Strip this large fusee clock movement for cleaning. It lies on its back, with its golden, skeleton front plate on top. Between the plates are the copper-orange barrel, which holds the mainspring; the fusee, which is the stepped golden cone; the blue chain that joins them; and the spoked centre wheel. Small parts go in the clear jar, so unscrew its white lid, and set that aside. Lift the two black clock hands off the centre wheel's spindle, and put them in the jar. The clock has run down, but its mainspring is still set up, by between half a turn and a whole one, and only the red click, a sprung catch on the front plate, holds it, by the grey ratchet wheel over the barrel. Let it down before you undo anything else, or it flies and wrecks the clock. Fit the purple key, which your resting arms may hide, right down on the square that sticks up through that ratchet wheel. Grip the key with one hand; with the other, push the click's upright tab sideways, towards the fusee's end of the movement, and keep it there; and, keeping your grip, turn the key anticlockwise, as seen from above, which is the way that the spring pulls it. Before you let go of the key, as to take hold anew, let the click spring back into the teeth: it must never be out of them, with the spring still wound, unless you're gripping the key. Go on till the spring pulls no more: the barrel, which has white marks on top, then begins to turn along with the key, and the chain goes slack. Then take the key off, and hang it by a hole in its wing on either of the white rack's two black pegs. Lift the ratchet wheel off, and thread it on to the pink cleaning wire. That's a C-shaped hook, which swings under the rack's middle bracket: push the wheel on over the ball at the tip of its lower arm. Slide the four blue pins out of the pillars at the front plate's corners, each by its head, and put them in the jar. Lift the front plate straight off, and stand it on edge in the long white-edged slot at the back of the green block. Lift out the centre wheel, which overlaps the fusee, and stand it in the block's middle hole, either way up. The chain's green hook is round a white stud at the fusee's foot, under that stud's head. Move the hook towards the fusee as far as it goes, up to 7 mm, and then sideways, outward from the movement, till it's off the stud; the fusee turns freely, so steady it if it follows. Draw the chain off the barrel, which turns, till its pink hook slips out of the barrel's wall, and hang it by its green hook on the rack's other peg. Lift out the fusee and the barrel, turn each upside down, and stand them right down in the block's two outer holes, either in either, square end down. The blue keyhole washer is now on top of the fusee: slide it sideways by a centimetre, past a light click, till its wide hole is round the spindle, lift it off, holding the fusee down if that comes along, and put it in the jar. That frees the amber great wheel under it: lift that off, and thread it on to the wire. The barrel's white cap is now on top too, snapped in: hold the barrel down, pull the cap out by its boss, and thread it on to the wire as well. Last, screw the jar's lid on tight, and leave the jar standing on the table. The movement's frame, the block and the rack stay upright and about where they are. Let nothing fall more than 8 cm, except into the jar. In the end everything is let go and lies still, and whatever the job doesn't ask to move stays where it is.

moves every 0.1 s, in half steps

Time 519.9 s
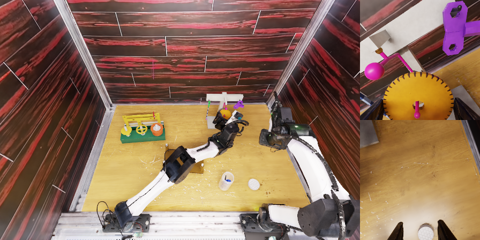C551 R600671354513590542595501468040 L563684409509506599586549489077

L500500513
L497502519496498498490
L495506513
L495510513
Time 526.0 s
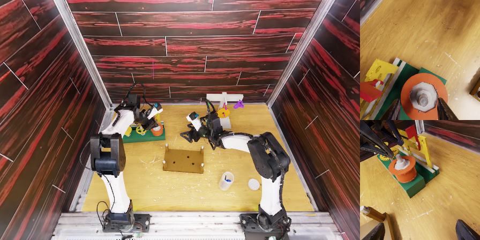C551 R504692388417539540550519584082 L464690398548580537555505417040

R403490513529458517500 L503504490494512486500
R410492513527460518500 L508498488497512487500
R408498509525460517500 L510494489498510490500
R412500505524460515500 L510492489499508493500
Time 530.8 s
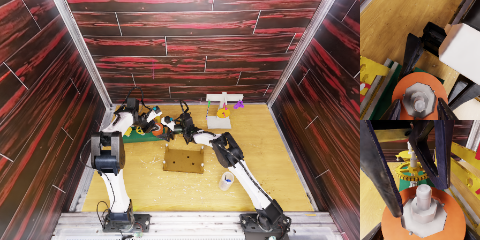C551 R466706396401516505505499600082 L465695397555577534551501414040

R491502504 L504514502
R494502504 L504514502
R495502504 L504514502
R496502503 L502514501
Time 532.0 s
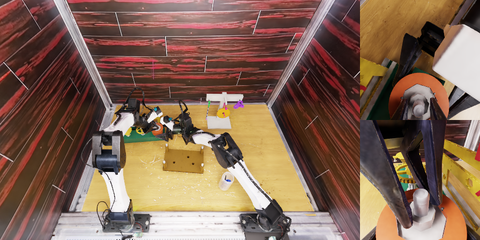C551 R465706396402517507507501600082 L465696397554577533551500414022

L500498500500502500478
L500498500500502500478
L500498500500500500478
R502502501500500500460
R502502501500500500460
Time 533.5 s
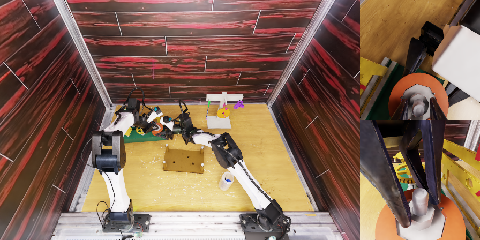C551 R465706396402516507507500600060 L465696397554578532552500414022

R502510501 L502476501
R502512501 L502470501
R500512500 L502470501
R501512498 L502468501
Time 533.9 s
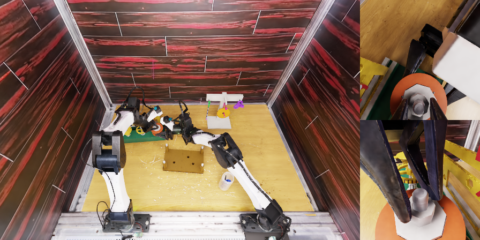C551 R465706396402516507507500600060 L465695397554578531552499414022

R500512500 L501468503
R502512501 L502470501
R502512501 L501472503
R500512500 L502476501
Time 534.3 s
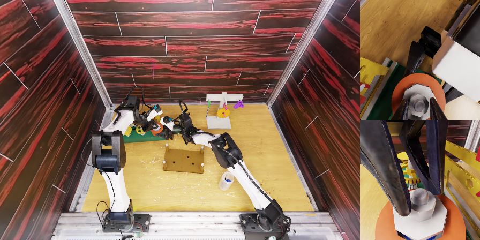C551 R465706396401515507507500600060 L465693397554579531552498414022

R500512500 L501476503505502498490
R500512500 L501478503505502498490
R502512501 L501478503506502496490
R502512501 L501480503506500496490
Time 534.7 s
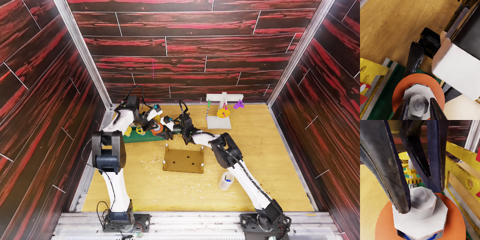C551 R465706396401515506506499600060 L465693396554579531551498414022

R502510501 L501482503506500496490
R502512501 L501482503505500498490
R502512501 L504482502505502498490
R502510501 L501484503
R502512501 L501486503
R502510501 L501490503
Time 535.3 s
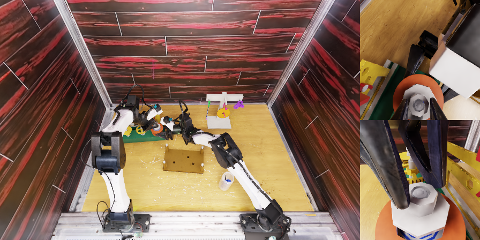C551 R465706396401515506506499600060 L466691396554578531551499414022

R500510500 L504494502
R500510500 L502494501
R502510501 L501496503
R502510501 L501496503
R502510501 L501496503
R500510500
R500510500
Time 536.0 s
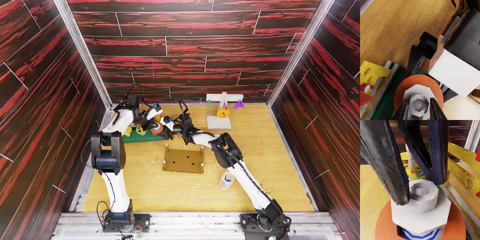C551 R465706396401515506506500600060 L466691397554578532551500414022

R500510500
R502510501
R500508500
R500506500
R500504500
R500502500
R500500500
R500498500
R500498500501500498525
R500498500501500498525
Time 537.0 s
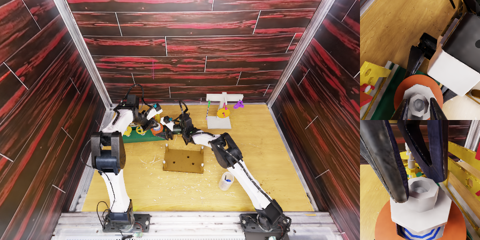C551 R465708397402517507507501600072 L466690397555577532550500414022

R500496500501500498522
R498472499505498503500 L497508496
R494432499514494512500 L496510495
R491420500515494514500 L496510495
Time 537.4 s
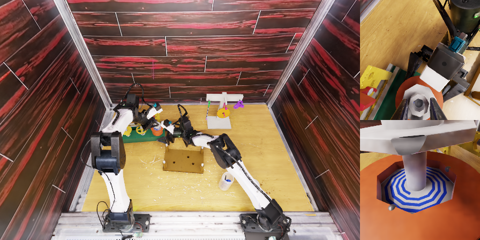C551 R466717396403523508510506599084 L466689397556576533550500413022

R493422501516496513500 L496510495
R493424501514496512500 L497510496
R493430501512496511500 L497510496
R494444499511496510500 L497510496
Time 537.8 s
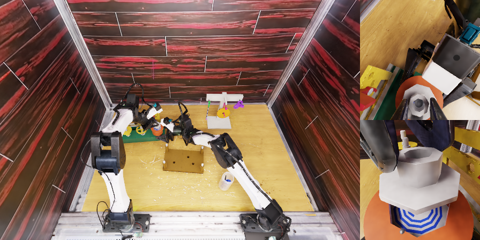C551 R466709397402519508509502600084 L466689397556576533550500413022

R496472498506496505500 L496510495
R499498497 L496510495
R499512497 L495508497
R500514500 L496506498
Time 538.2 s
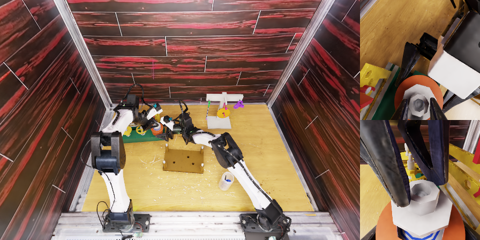C551 R465706397402516507507499600084 L466690397555577532550500414022

R500512500
R500512500
R500512500
R500512500
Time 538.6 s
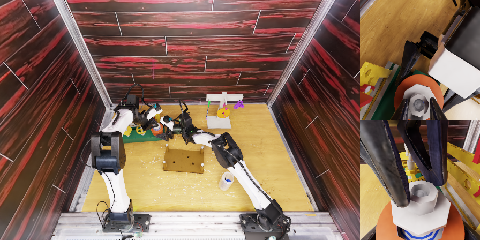C551 R465706397402516507507499600084 L466691397555577532551500414022

R500512500
R500510500
R499510502
R505506503
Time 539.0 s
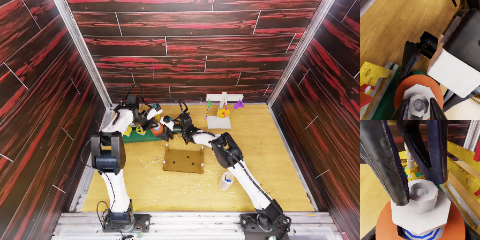C551 R465706397402517507507500600084 L466691397555577532551500414022

R511504505
R519502503
R528498498
R536486496
R543462500
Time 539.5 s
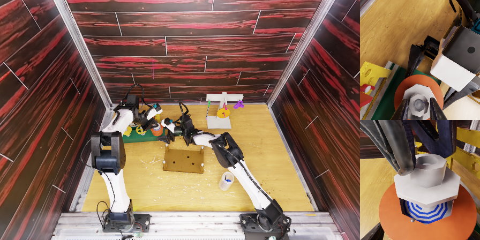C551 R468711395402520506507504600084 L466691397555577532551500414022

R542424506506502505500
R540404505510502507500
R546406499506504505500 L502496501
R553418493502504501500 L502494501
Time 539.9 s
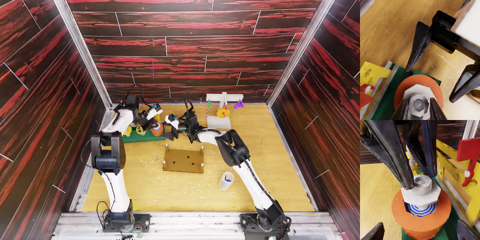C551 R474701395402519508509503600084 L466691397555577532551500414022

R571440489496510495500 L500484500
R586454486488516492500 L500476500
R578468488488516492500 L500472500
R580474489488520489500 L499462502
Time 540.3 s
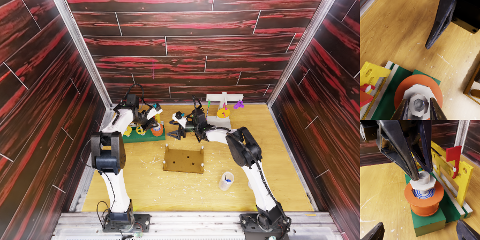C551 R485695392403523512514508599084 L466690397555578532551500414022

R582480488484524487500 L500456500
R590486483480526486500 L500454500
R594482483481528484500 L512456499504500500490
R596484484480530483500 L520456497507500499490
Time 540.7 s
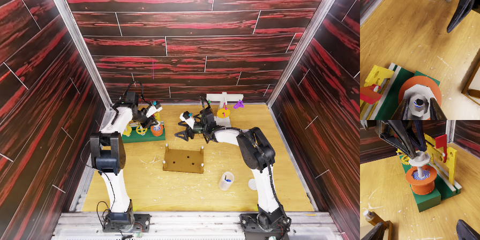C551 R497693389407532519525514596084 L466686397555577532551501414022

R593490480479528485500 L524456497509500500490
R592496478477528484500 L548460498518502500490
R595500472473530482500 L564468502526504502490
R591504472473530482500 L568478503528502503490
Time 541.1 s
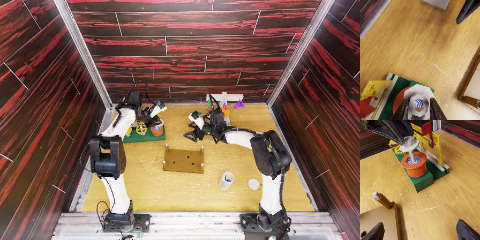C551 R510691385413541527538521590084 L473682395555575536547507412022

R590504470475530483500 L575478511532502503490
R588506469475530483500 L578476520539500502490
R589512467473528482500 L579474520542500501490
R590512465472530481495 L583470522545500500490
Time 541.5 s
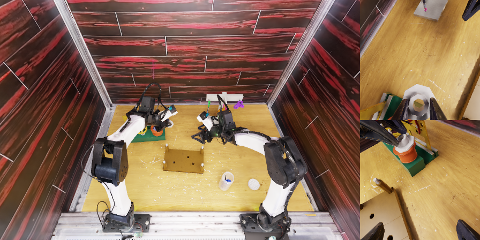C551 R522690381420551533550526583083 L487683394556571543542521412022

R590514461472530481495 L583464527546498501490
R587516457472530481500 L580460528547498500490
R586520454472530481500 L582458529547498500490
R587522453472530481500 L583458527548498498490
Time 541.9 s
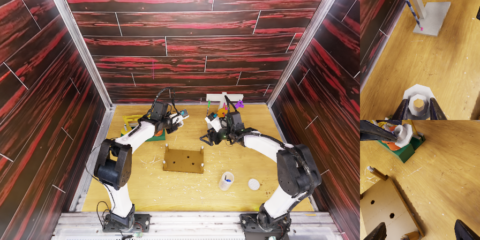C551 R534689376429561536562529573079 L501682394556563553538538415022

R584524451471528483500 L579456525548496498490
R585526449471530483495 L582462524548496498490
R583526448472530481495 L584464525548496498490
R579526446472530481500 L581468526546498499490
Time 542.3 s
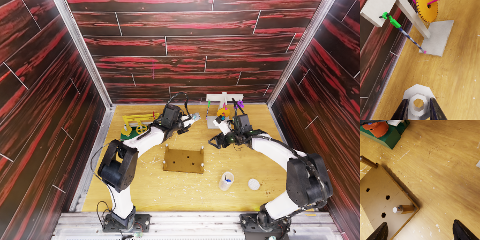C551 R545690370439570537573531561075 L515677394558551563535555424022

R580526444472530481500 L584482525545498500490
R580530440470530480500 L585496523542498501490
R577532441470530480500 L581498521541498503490
R577534438470530480500 L584496520544500502490
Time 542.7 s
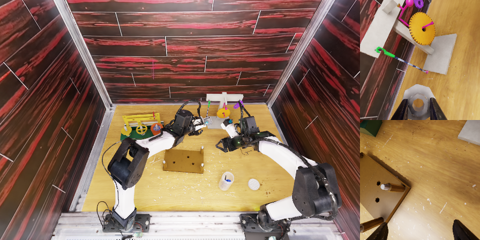C551 R555692363450578536582531548075 L529678394560541569531568433022

R576536435470530480500 L586488521546500501490
R576536435472530481500 L585480523546498499490
R575536433472530481500 L589476523548500498490
R573538432470530480500 L592472522549500496490
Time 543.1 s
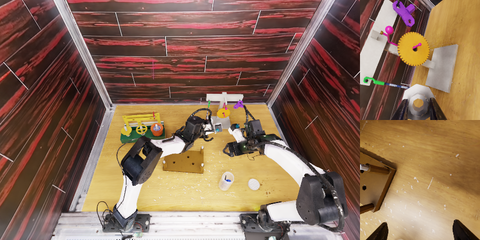C551 R564695356461586533590528534075 L542681394561531573526580445022

R570536430472528481500 L588474521547500495490
R571540426470530480500 L586482517546500494490
R573544418468532479500 L582486515545500496490
R564540427472530481500 L567484514539498495490
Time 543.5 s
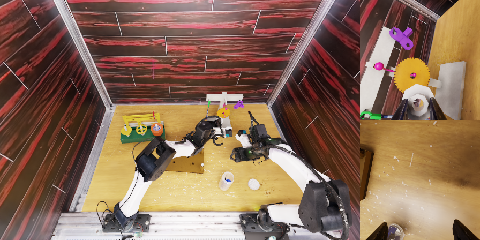C551 R573698348472592527595523520075 L556682395564517575523589460022

R563542425470530480500 L550484512532496494490
R565544421470530480500 L535482511526496493490
R561542425472528481500 L526480511522496493490
R561546421472530481500 L517484511514496494490
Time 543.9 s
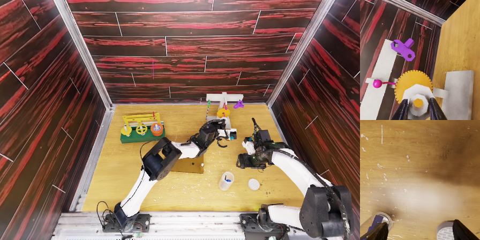C551 R581703339481597518598518506075 L561682395565510576522592469022

R555544423472528479500 L512488508510496494490
R553544424474528480500 L510492507508496493490
R542532440479522485500 L511494505507496495490
R536528447482520486500 L511496505505496494490
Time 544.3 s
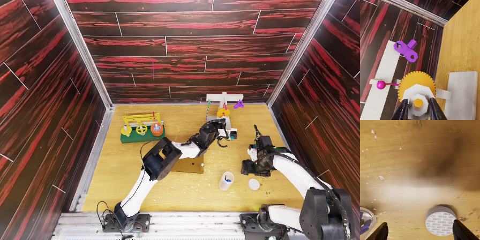C551 R587708331490599511599511494075 L561681395564508576523593471022

R534526452484518487500 L511498505505498494490
R530526450484516487500 L509498505503498495490
R527524456486514488500 L504498502
R525520459487514491500 L501496503
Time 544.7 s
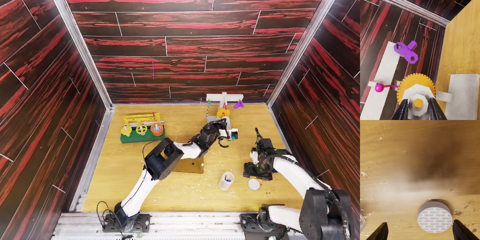C551 R589711328494600507599507489075 L562681396564506577524593473022

R523518460487512491500 L499494502
R523518460487512491500
R521518459487510491500
R521520459487512491500
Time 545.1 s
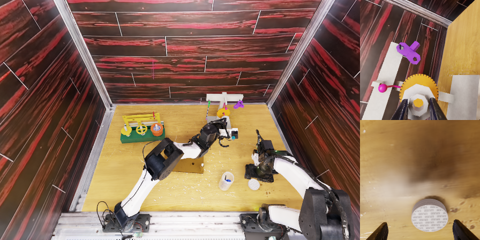C551 R591712326496600505599505486075 L562680396564505577525593473022

R516516463488510492500
R515512467489508495500
R512510472491506495500
R512508472491506495500
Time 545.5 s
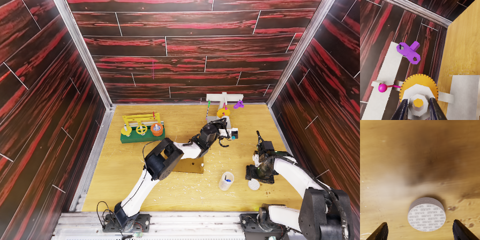C551 R592713325497600504599504484075 L562680396564505577525593473022

R509508473491506495500
R509508473491506495500
R507508477493504496500
R506506483495504497500
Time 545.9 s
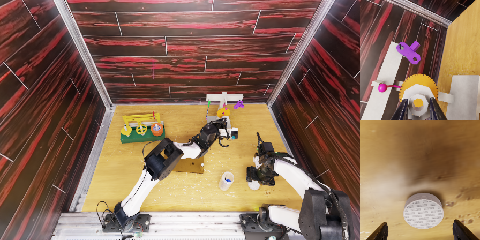C551 R593714322498600501598502482075 L562680396564505577526593473022

R505502491
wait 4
L498502504
L496502507
L499502511
L500504513497500501490
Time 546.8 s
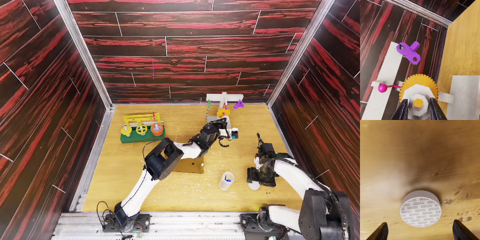C551 R593714322499600500598501481075 L562680396564505577526593473022

L503504515495500502490
L503508517495500502490
L501510516495500502490
L497512514
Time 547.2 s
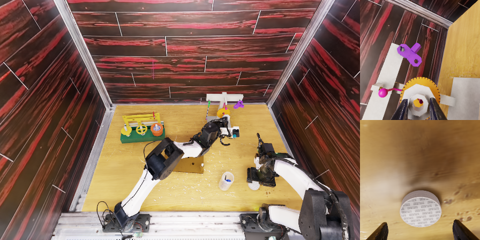C551 R593714322499600500598501481075 L564680397564506577526592472022

L494514512
L495510511
L495506509
L495504509
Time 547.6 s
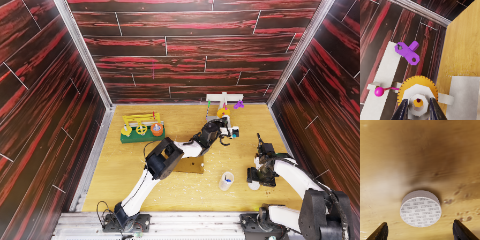C551 R593714322499600500598501481075 L563680398563507577525592471022

L496504507
L496504507
L498504504
hold
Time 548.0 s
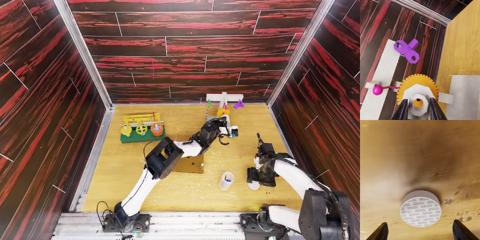C551 R593714322499600500598501481075 L563681399563507577525592471022

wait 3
L500500500
L501500503
L500500504
L501502507
L498504508497502501490
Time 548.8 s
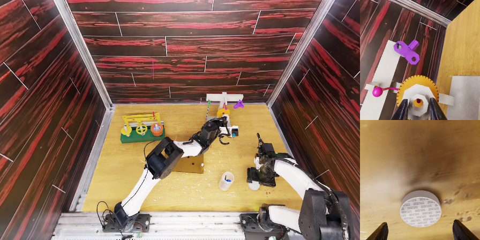C551 R593714322499600500598501481075 L563681399564507577525592471022

L499506511
L496506512
L499506511
L500508509
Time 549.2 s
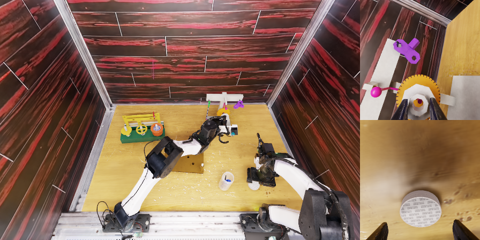C551 R593714322499600500598501481075 L563681401564508576525592470022

L500508509
L500508509
L497506510
L497506510
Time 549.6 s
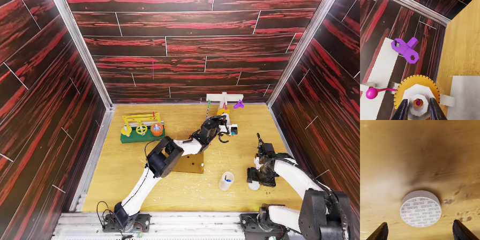C551 R593714322499600500598501481075 L563682402564508576525592469022

L496506512
L498506513
L498506513
L499506511
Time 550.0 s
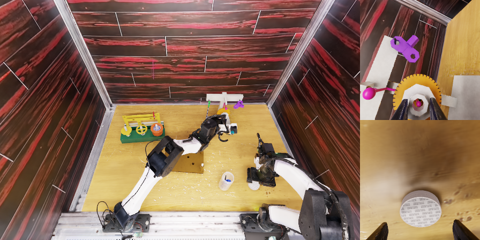C551 R593714322499600500598501481075 L563682404564508576525592470022

L499506511
L499506506
L499506506
L498506504
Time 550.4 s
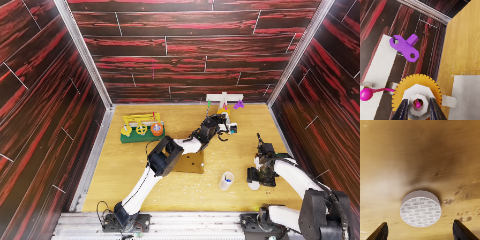C551 R593714322499600500598501481075 L563683405564508576525592469022

L498504504
L497502501
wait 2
L498502504
L498502504
L499500506
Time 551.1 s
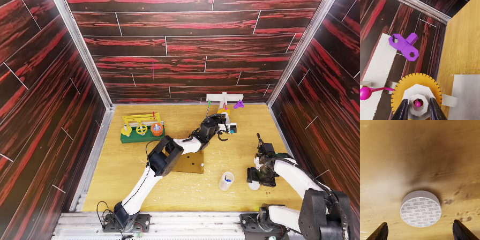C551 R593714322499600500598501481075 L563683406564508576525592469022

L500500509
L501500512
L502504514
L500506513
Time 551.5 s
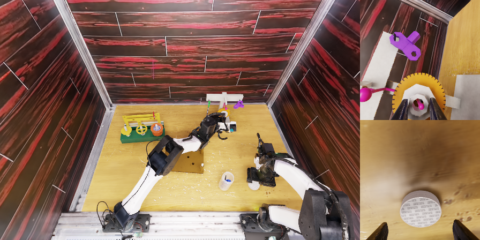C551 R593714322499600500598501481075 L563683408564508576525592470022

L501508512
L502508505
L503504504
hold
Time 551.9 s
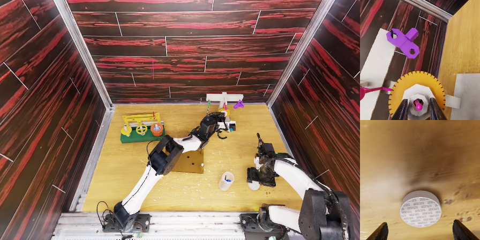C551 R593714322499600500598501481075 L563684409564508576525592469022

hold
hold
hold
L500502500502502501526
R500498500 L500502500502500501526
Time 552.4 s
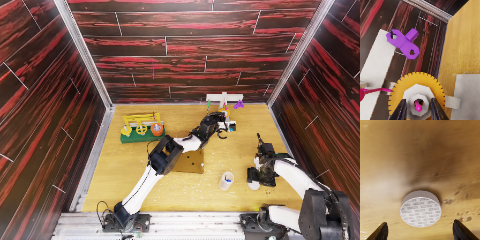C551 R593714322499600500598501481075 L563684409564508576525592469036

L503500495502500501522
R499498502 L505498491
R497500501 L503496481
L503494472
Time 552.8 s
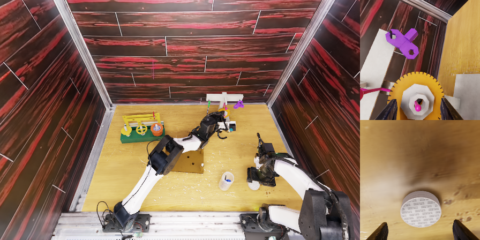C551 R593714322499600501598501481075 L563685409564509576524592469047

L500490457
L499476441
L502444422505500496500
L503408411507500490500
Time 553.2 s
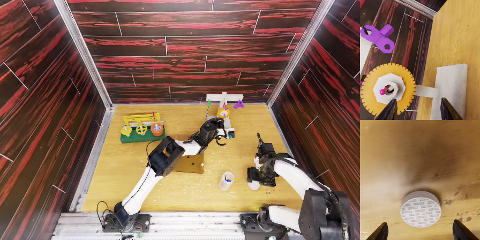C551 R593714322499600501598501481075 L562693401564517575519591463047

L495374412507498481500
L486364418506494476500
L480378434505492478500
L477394434500492478500
